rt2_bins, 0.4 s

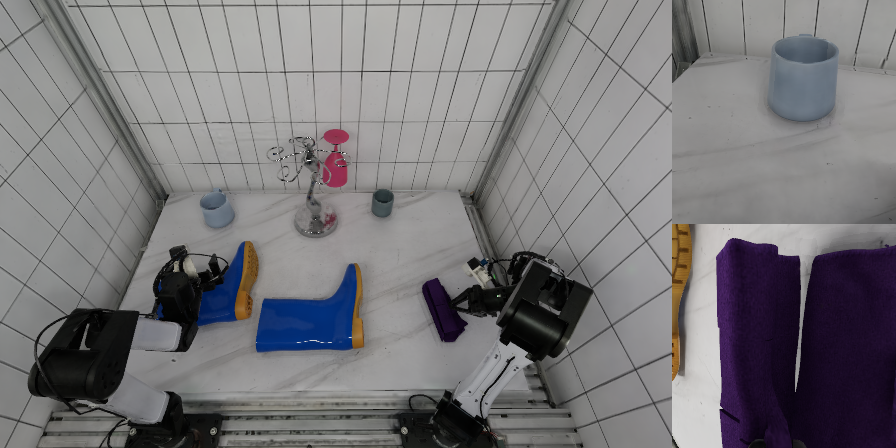R 278 -375 61, 19 73 -66, 15 -69 -71, 8. L 386 323 116, 95 19 -23, 20 -98 4, 93. Camera -122 -60 882, 64 0 -77, -1 -100 0

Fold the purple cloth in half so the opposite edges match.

0 129 123 131 115 125 129 196 128 128 128 128 128 128 0
